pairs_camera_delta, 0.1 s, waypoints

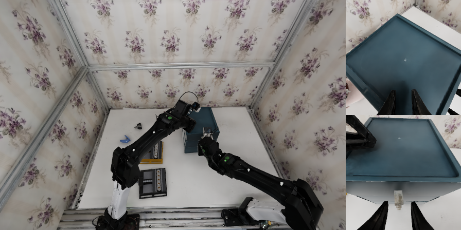R 169 142 839, -5 -30 95, 100 -8 3, 34. L 106 44 856, 53 8 84, 70 53 -49, 21. Camera 904, -2 -66 -75

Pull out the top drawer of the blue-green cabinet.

R: position x=-4 y=-12 z=+7 rotation rx=+0.8 ry=-1.0 rz=+0.0 grip=-1 | L: position x=-10 y=+21 z=+28 rotation rx=-3.5 ry=-3.0 rz=+2.7 grip=-1
